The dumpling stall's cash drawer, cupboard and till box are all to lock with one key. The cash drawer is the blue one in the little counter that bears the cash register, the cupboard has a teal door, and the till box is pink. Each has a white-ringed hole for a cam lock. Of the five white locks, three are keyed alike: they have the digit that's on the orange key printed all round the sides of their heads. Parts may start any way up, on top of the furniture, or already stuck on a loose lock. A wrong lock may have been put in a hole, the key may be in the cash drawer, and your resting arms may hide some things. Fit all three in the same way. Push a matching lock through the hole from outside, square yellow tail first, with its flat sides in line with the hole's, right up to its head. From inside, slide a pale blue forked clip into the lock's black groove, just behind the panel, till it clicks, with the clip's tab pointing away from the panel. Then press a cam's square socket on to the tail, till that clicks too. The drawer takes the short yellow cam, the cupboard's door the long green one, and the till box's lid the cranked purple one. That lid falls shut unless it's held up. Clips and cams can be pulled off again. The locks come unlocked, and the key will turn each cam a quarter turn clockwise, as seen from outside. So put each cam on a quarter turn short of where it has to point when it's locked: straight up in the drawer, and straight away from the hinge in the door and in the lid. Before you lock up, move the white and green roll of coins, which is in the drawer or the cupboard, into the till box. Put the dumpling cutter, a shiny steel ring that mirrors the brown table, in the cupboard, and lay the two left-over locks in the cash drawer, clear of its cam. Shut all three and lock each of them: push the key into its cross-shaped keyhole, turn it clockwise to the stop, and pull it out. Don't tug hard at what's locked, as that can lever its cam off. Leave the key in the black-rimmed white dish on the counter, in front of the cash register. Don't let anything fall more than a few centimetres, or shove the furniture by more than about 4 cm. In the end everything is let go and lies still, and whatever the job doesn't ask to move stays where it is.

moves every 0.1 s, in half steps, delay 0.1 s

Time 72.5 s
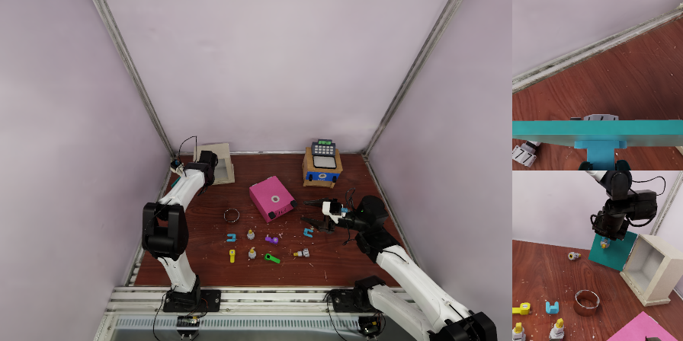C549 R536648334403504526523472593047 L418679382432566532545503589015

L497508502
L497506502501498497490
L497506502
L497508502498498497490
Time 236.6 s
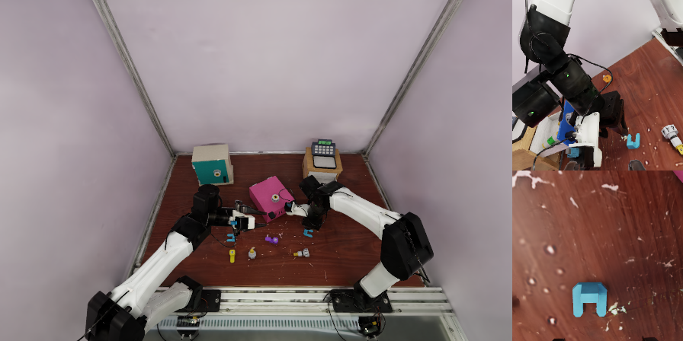C549 R551700346492600505532498595044 L505648328598518504493557418030

R504500491
hold
hold
R499498503
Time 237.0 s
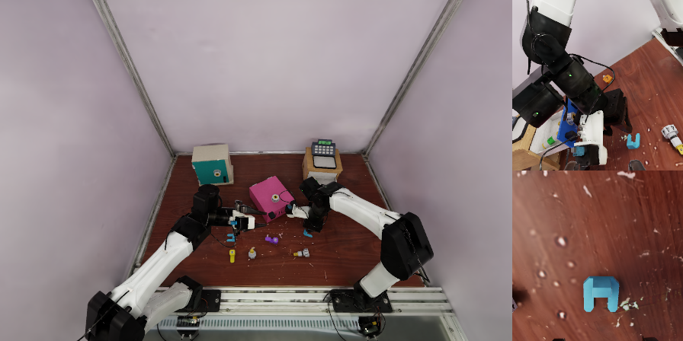C549 R552700344492600502532500595044 L505648328598518504493557418030

R499498503
R499498503
R499498503
R499498503
R499498503
R499498503
R499498503
R499498503
R499498503
R499498503
hold
R499498503
R493514508503504501500
R490530515505508501500
R489546513505508501500
R492558507502506499500
R496550505
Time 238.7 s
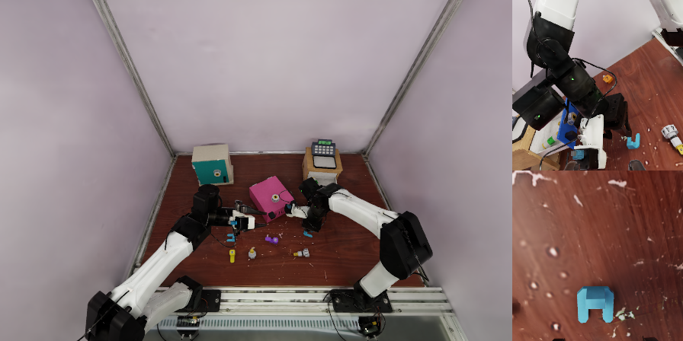C549 R551703345491600504533499594044 L505648328598518504493557418030

R494542506
R496536505
R497536499
R498532497
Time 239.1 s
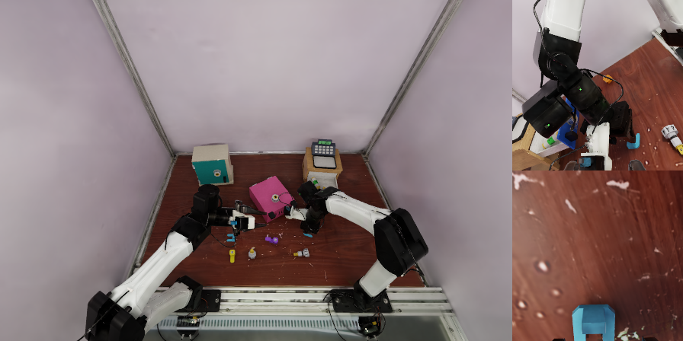C549 R551709346491599505534498594044 L505648328598518504493557418030

R500530496498502497500
R500528493
R501530490497502495500
R502530487494502494500
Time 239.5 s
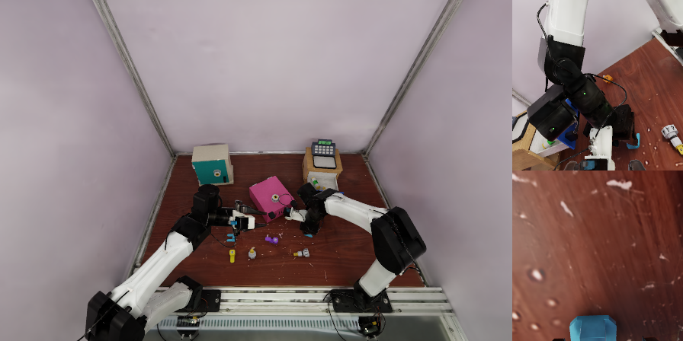C549 R551711346491600505535499594044 L505648328598518504493557418030

R501524490497498495500
R502518492497494495500
R500514493500494496500
R500512493500496496500
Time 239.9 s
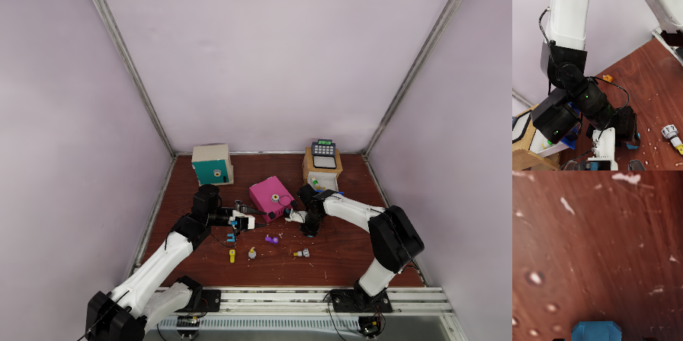C549 R551713346492600503535500594044 L505648328598518504493557418030

R500512493
R502514492
R502514492
R503512494
R501508497
hold
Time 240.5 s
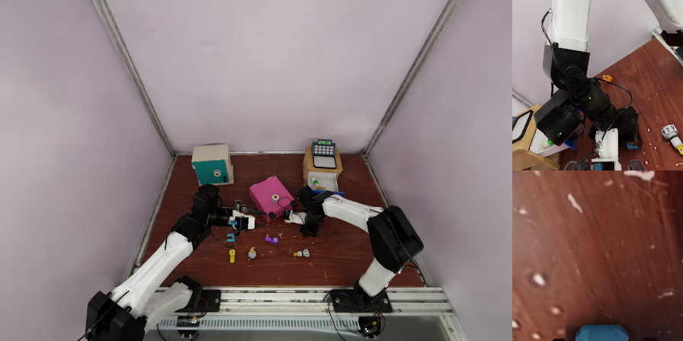C549 R551714345493600503534499594044 L505648328598518504493557418030

hold
hold
R502500499498500501460
R502500499498500501460
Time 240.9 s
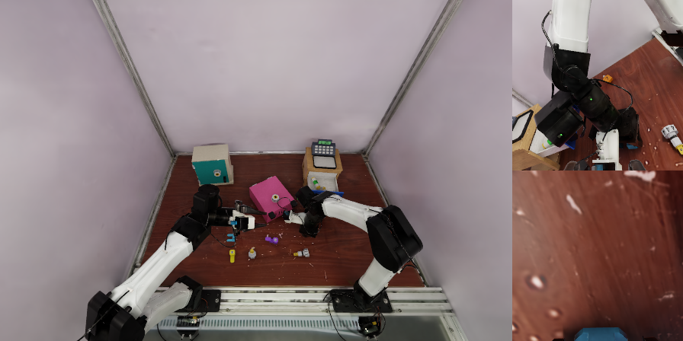C549 R551714345494600503533499594022 L505648328598518504493557418030

R502500499498500501479
R502500499498500501486
R502500499498500501486
R502500499498500501486
hold
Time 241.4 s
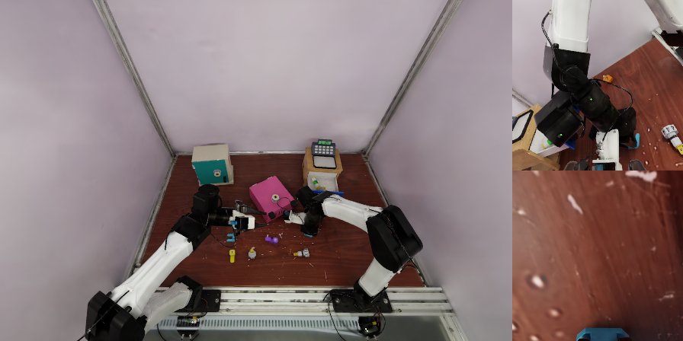C549 R551714345494600503533499594015 L505648328598518504493557418030

hold
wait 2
R500468496498506504490
R502434496495514507490
R496416500494526513490
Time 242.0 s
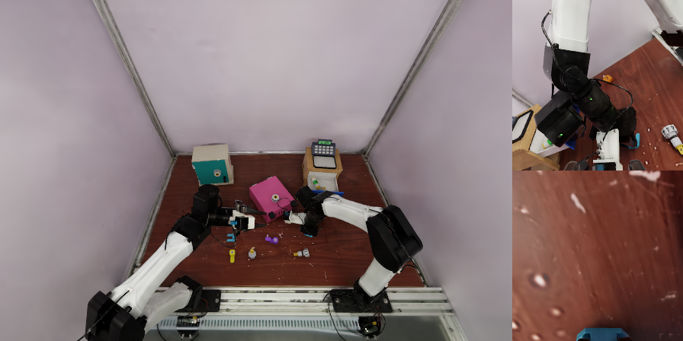C549 R551714344494600502532500595015 L505648328598518504493557418030

R488404512498536517490
R479406519498558524490
R475410524495578531490
R469416541492590537490
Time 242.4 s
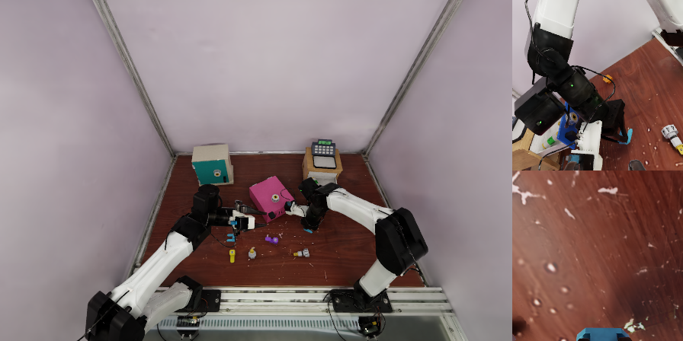C549 R549702347485599501552507585015 L505648328598518504493557418030

R462416557492594542490
R457406562492592546490 L506510531512484500500
R456402563489592548490 L514518564523470500500
R457398562484590551490 L521512604536448495500
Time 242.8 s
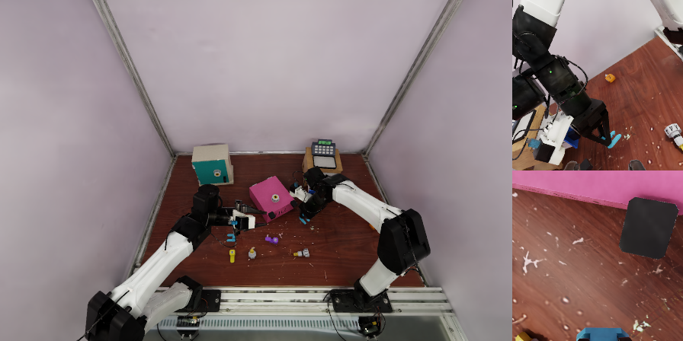C549 R544691355469595508581522555015 L506648330598518509496560420030

R458396564483588554490 L526500633547434489500
R460394563478584557490 L520484646550420478538
R461396560471582558490 L513468650552410470538
R461390564471578561490 L501470633543410463520
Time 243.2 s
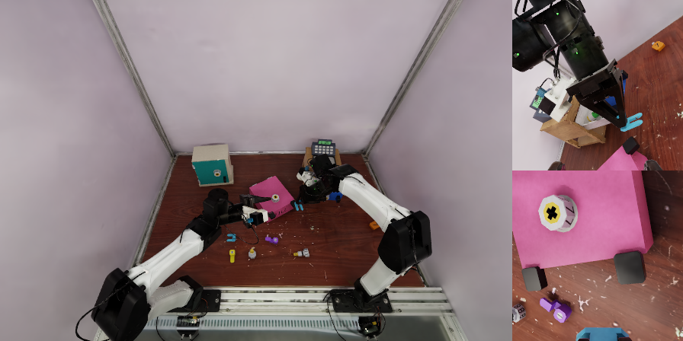C549 R540678364452586515587546516015 L512654348591512540519574435067

R459386565468576565490 L495470619537412460500
R463386563467568563490 L496476593525432467500
R464386565467564563490 L506482573517450474500
R470394559473552557490 L511474554511470482500
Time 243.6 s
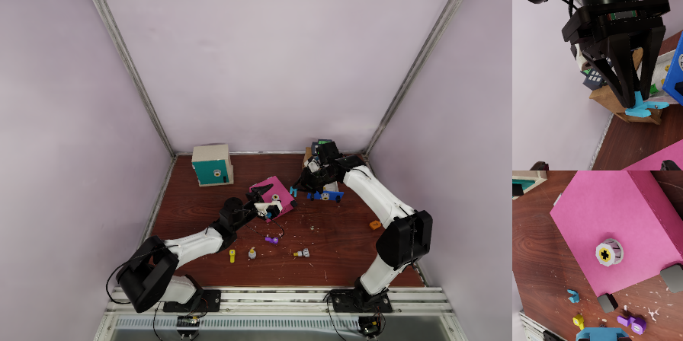C549 R535664373436574522570567478015 L516659361575500567542577453068

R476404554476542551490 L521464543508484486500
R483420542487528538490 L515454530509492488500
R488432539497520527490 L508458518507496489500
R487464521502510515490 L502474508504496491500
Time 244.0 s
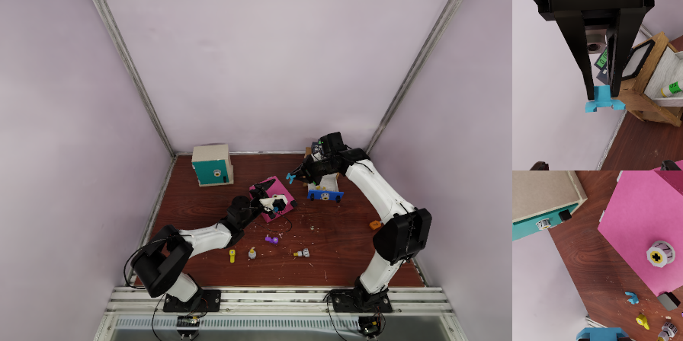C549 R533655378428565526552575459015 L518657366571497570547577457068

R484490509505504504490 L501482506502496492500
R486494508505502501490 L501480506503496494500
R492494509507502500490 L501482506503498494500
R493490511508502502490 L500482504503498494500
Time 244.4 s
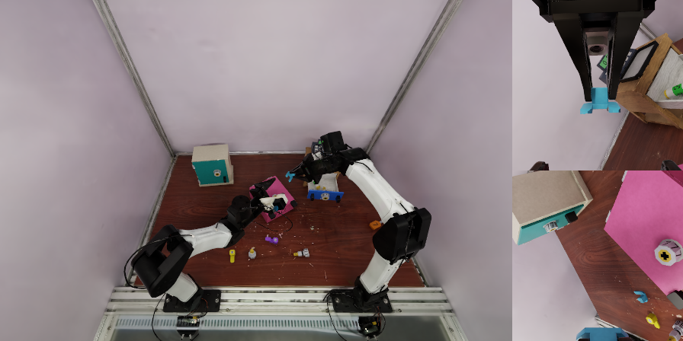C549 R533655379428564526551575457015 L518657366570496571548577457068

R493488511508502502490 L500488504
R493488511508502502490 L499492503
R493486511508502502490
R494488510507502500490
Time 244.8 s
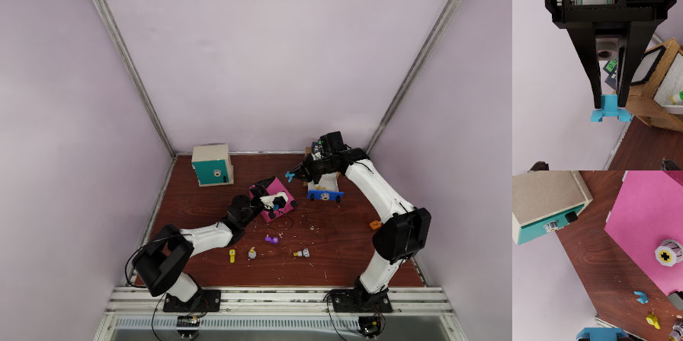C549 R532655379427563526550575458015 L518655367570493571550576458068

R498490508505502501490
R499492505
R500492504
R501494502
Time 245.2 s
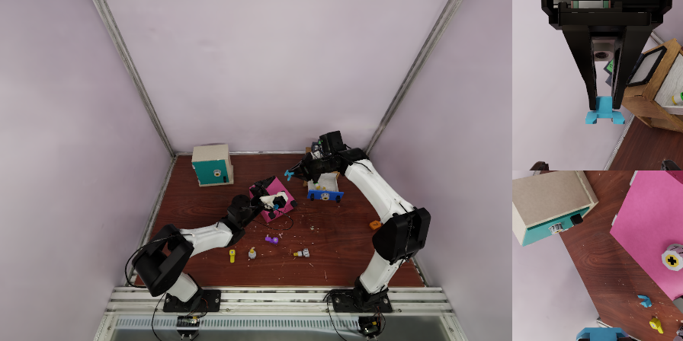C549 R532654380427563528550576459015 L518655367570493571550576458068

R502496499
R502496499
R502496499
R502496499
R502496499
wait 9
L513492506505504497500
L528482512510510494500
L535484524510510494500
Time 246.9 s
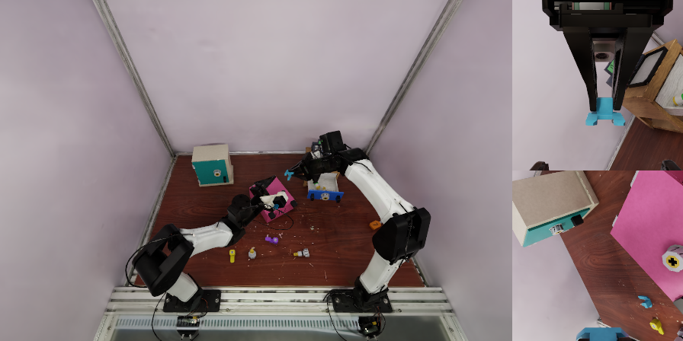C549 R532654380427563528550576459015 L520654368570492571551576459068

L535492528509508495500
L528506528503506501500
L523516524498504504500
L515516514496502505500
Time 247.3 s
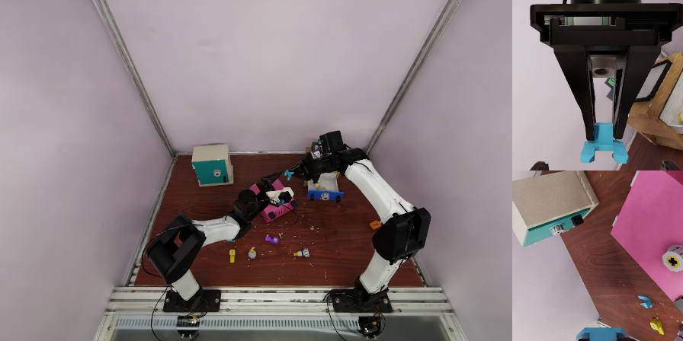C549 R532654380427563528550576459015 L526653372572489568550576459068

L514516515496502505500
L515518517496502505500
L514518515496502505500
L513518514496502505500
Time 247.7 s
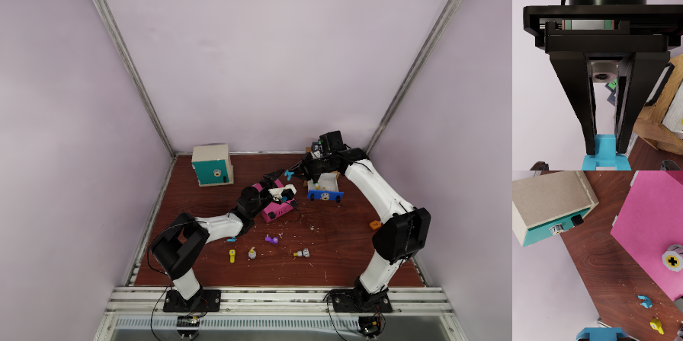C549 R532654380427563528550576459015 L528653375572489568550576459068

L512516512
L513514514
L505516513498498504500
L497518515498494504500
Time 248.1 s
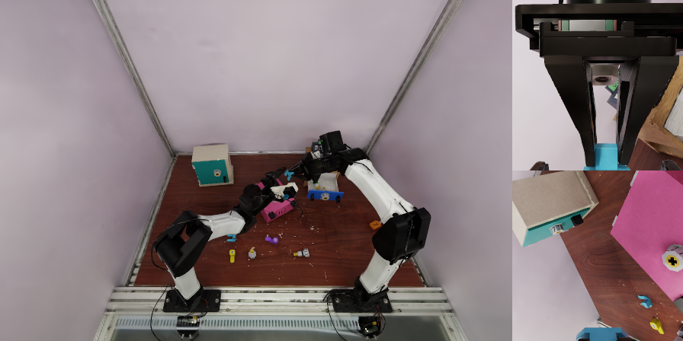C549 R532654380427563528550576459015 L529652376572489568550576459068

L494520513498494504500
L494518510498494504500
L496516509
L497514506
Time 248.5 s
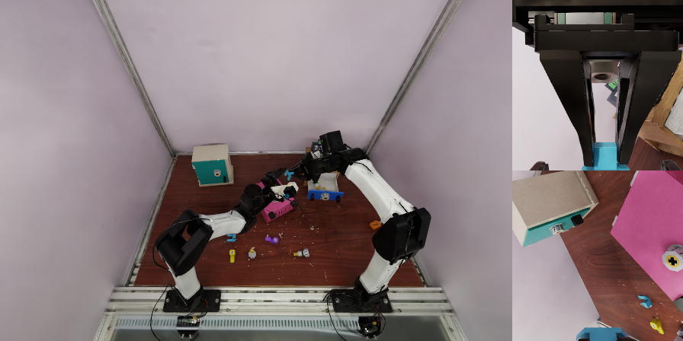C549 R532654380427563528550576459015 L529653377571490569551576459068

L495514507
L497514506
L497514506
L499510503
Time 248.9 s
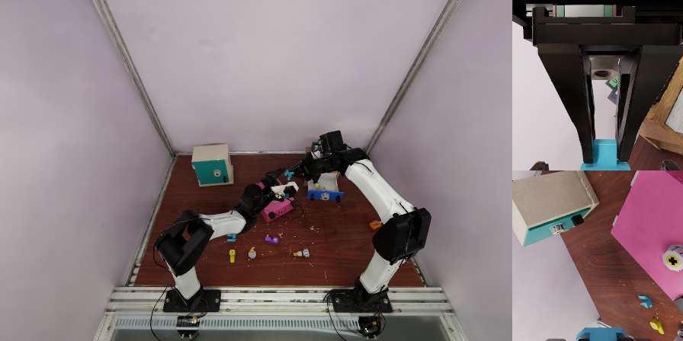C549 R532654380427563528550576459015 L529654377571491570550576459068

L498506501
hold
hold
L500504500498500501460
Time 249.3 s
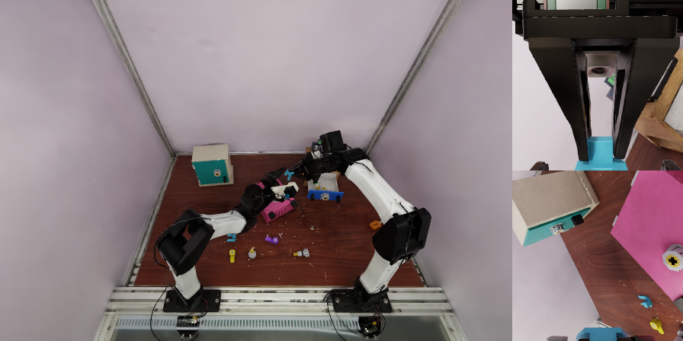C549 R532654380427563528550576459015 L529654377571491570550576459068

L500502500498500501460
L500502500500500500460
L500500500500500500467
L500500500500500500468
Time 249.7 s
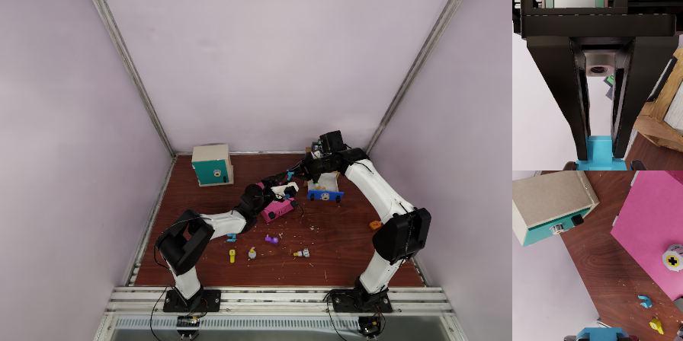C549 R532654380427563528550576459015 L529655377571491570550576459032

L500500500500500500468
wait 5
R498500501500500500516
R498500501500500500516
R500500500500500500513
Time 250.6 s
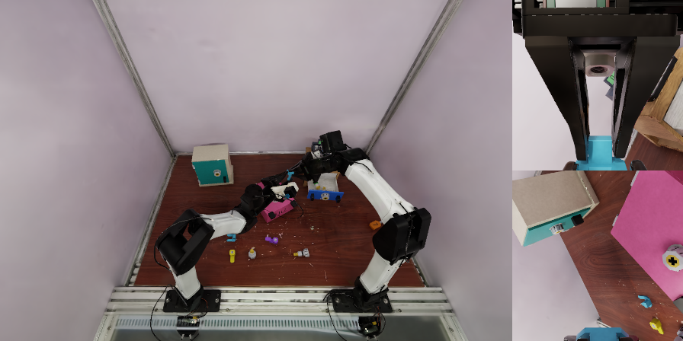C549 R532654380427562528550577459029 L529655377571492570550576459032

hold
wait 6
R521480485499500503500 L496500481484508488490
R542456473499498505500 L492502466470516476490
R541442462500496507500 L492500442450522462490
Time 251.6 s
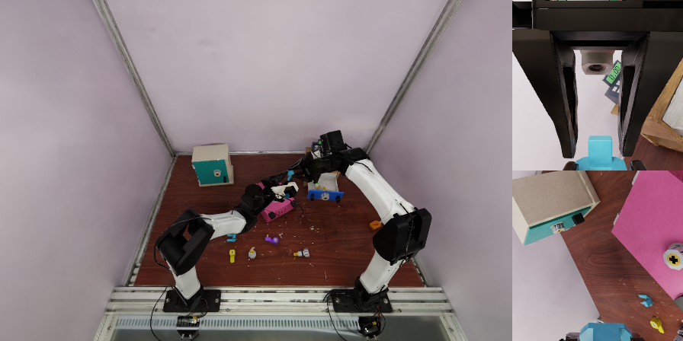C549 R532653379427562528549577459030 L529655377571492570551574457032

R531436461500494507500 L495488424437526451490
R501442458509490516500 L489474421427524443490
R484452456518488522500 L481470423423522439490
R468460429525480532522 L475478425418520439490
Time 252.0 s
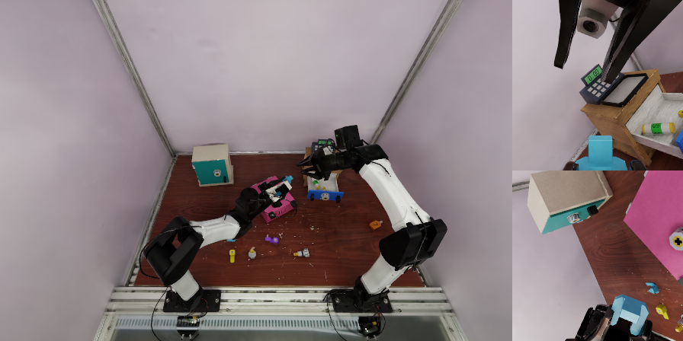C549 R537641373422555530545582464030 L526653368576495565561542433032

R454458409532474539522 L471486427416520440490
R443454385538464545512 L471490427416520440490
R437448372544456548500 L473490426416520440490
R447450369549454548500 L473490426416520440490
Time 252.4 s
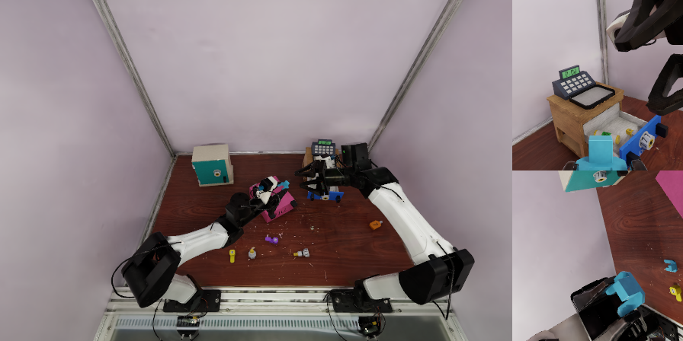C549 R532638354410536524532593483051 L520650358578496562562496422032

R455454371552454546500 L471488427417522442490
R466466390548462539500 L469490428417522442490
R474474408545468534500 L470492429416522443490
R477484449532482523500 L472494428416522443490
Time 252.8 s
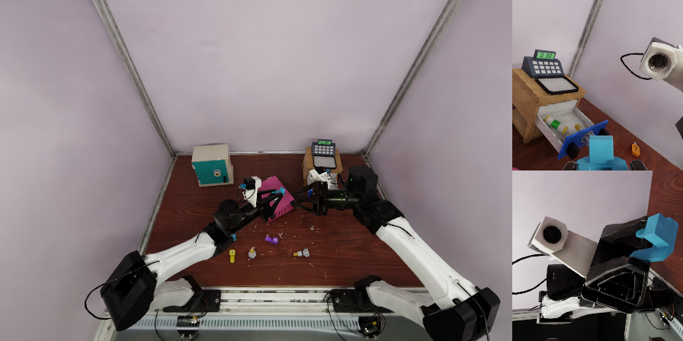C549 R526634333401513509514598511051 L515645348581493558548451427032

R475492480521492516500 L472494428416524443490
R467498507509500508500 L472496428417526444490
R461506520503504501500 L470496429417526444490
R469512527497506499500 L471498431421526449490
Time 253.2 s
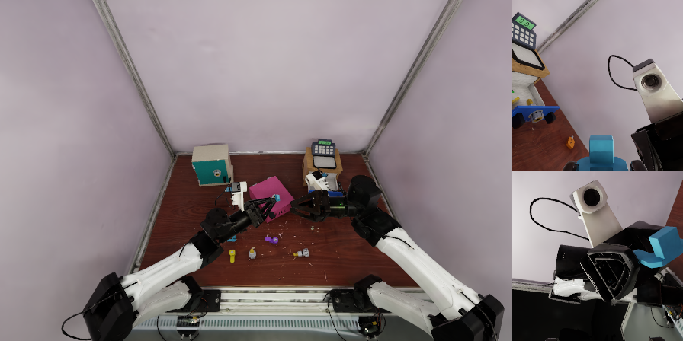C549 R523632328400506503507598521051 L510641339584490554523417449032

R479512528496508498500 L474498432425526451490
R489502525500508500500 L478500443437524460490
R492498518501506502500 L483502452449522467490
R491498517501506502500 L489506465465518479490
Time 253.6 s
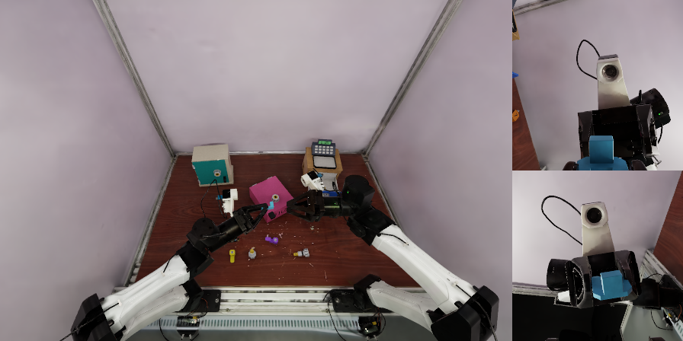C549 R521634329400508504509598519051 L505638330585484550497403474032

R493498516 L492510470476514486490
R494500513 L492502493489504493490
R496500509 L491494512496494498490
R499498505 L494496513500494500490
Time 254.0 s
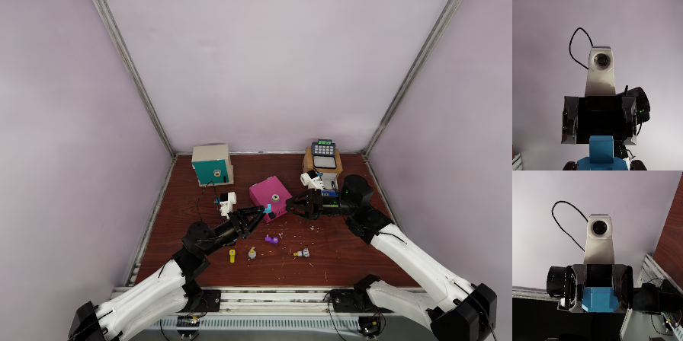C549 R520634331400507507509598519051 L504637328586484549491402482032

L493492508
L493486504
L491484501
L493484500
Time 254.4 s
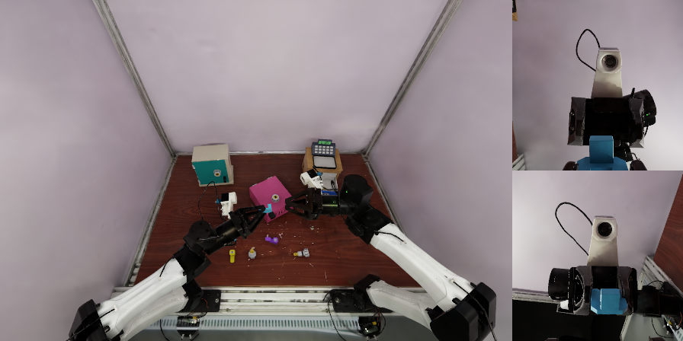C549 R520634331401507507508598519051 L505639329586485550493402484032

L493484500
L493484500
L495486499
L497490499
L499496498
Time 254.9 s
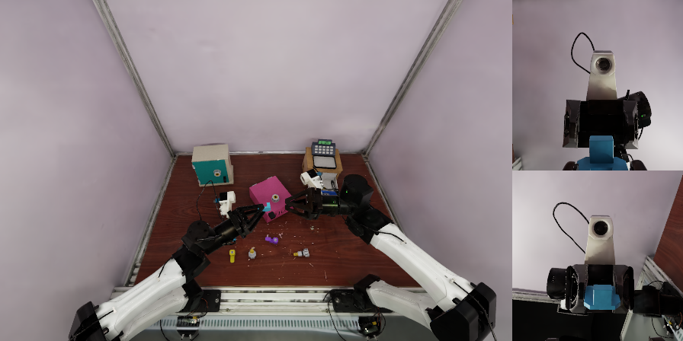C549 R520634331401507507508598519051 L504637329585483550491402482032

hold
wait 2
R481500504502506499500
R466500508502512499500
R455500506502510499500
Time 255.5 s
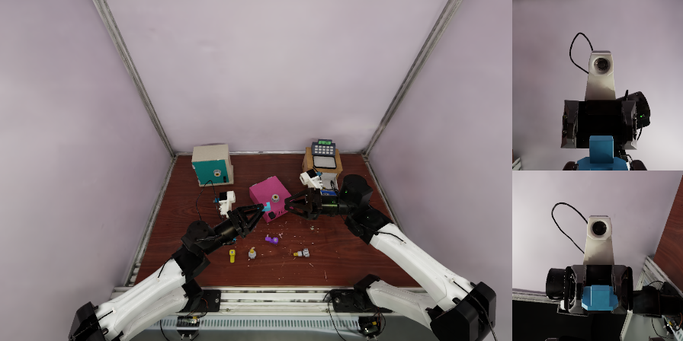C549 R518634331401508507509598519051 L504637329585483550492402482032

R460498507503508501500
R476494510503508501500
R481492511504506502500
R482492508504504502500
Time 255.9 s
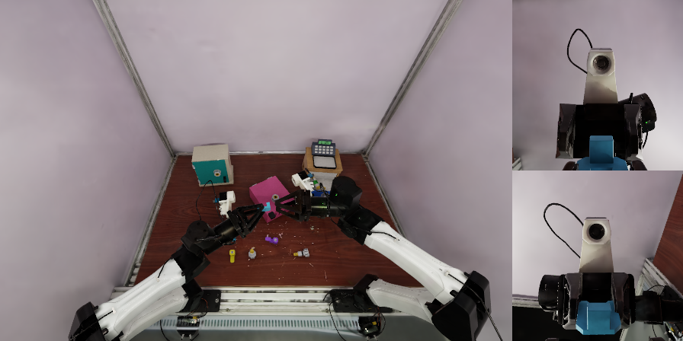C549 R512634331401509509510598519051 L504637329585483550492402482032

R478494506
R484496505
R485496502
R487496501
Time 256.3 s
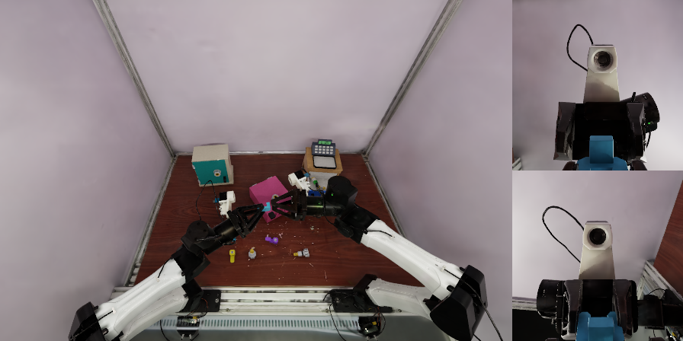C549 R510635331401509509510598519051 L504637329585483550492402482032

R481496499501500502500
R485498502
R490496503
R497496502
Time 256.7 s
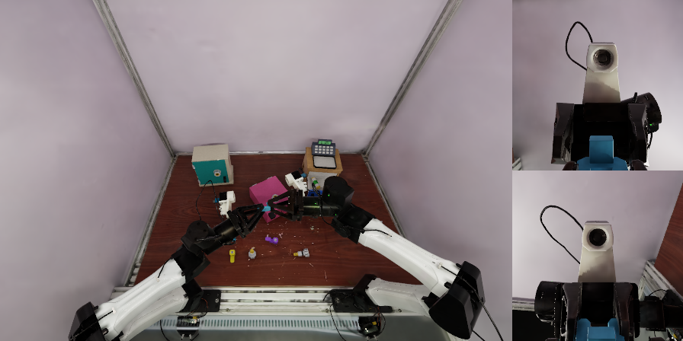C549 R507635331401509509510598519051 L504637329585483550492402482032

R498494501
R498494501
R498494501
R498496501
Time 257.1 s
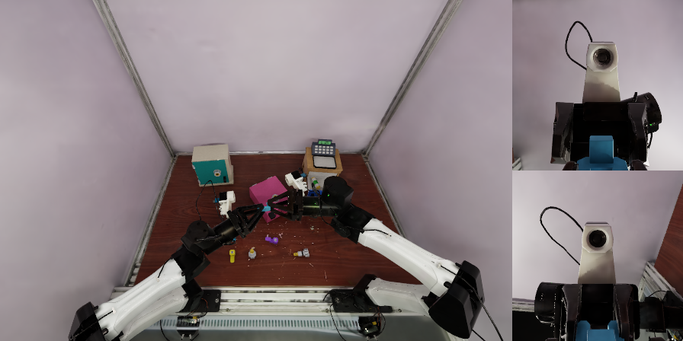C549 R507635331401509509510598519051 L504637329585483550492402482032

hold
hold
hold
R500500500499500498460
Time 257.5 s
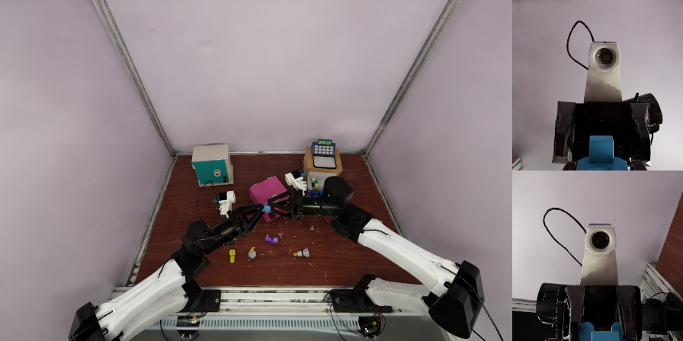C549 R507634331401508509509598520051 L504637329585483550492402482032

R500502500499500498460
R499502498499500498468
R499502498500500500485 L501504502
R499502498499500498486 L501504502
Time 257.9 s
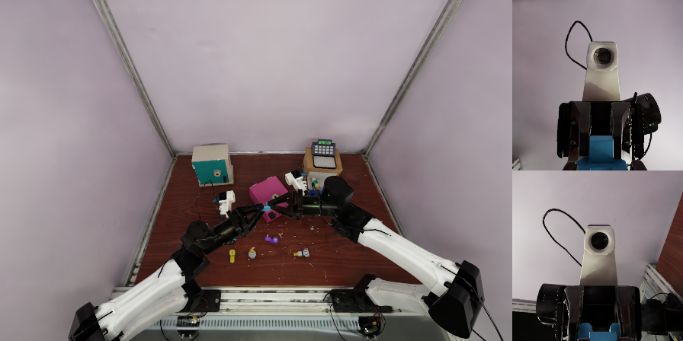C549 R507634331401508509510598520015 L503636329585483550491402481032

R499502498500500500486 L503504501
L501504502
L501504502
L503504501
L503504501
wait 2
L502502499500500500515
L501500497500500500515
L501500497500500500514
R504502502
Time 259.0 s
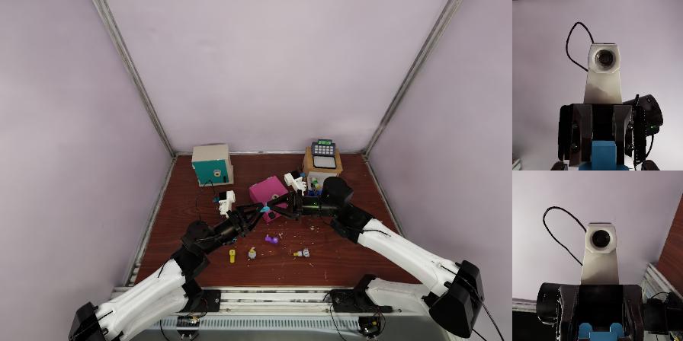C549 R506634331401508509509598520015 L504637330585484551492402482046

R506502506
R505502504
R504502502
hold
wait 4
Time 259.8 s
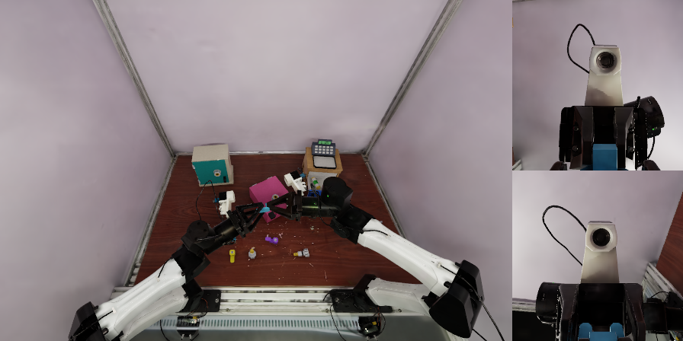C549 R507634331401508509510598520015 L503637330584483551492402482046

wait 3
R520528526497510483490 L490520483494506501500
R539558551493522467490 L480540465489512504500
R564576574489534449490 L465544460489512504500
R581588587485542435490 L459536461490510503500
